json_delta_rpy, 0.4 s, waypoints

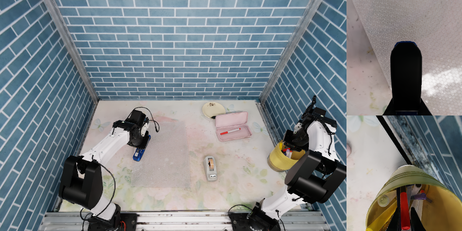R 285 -501 151, 16 -11 -98, -54 -84 1, 14. L 329 205 109, 30 -8 -95, -31 -95 -1, 24. Camera -131 50 887, 64 0 -77, 0 -100 0

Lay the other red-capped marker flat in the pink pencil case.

{"right": {"position": {"x": 0.3, "y": 0.3, "z": 0.1}, "rotation": {"roll": 0.1, "pitch": -0.1, "yaw": 0.0}, "grip": 0.01}, "left": {"position": {"x": 44.0, "y": 54.3, "z": -5.3}, "rotation": {"roll": -0.7, "pitch": -0.6, "yaw": -2.6}, "grip": 0.14}}
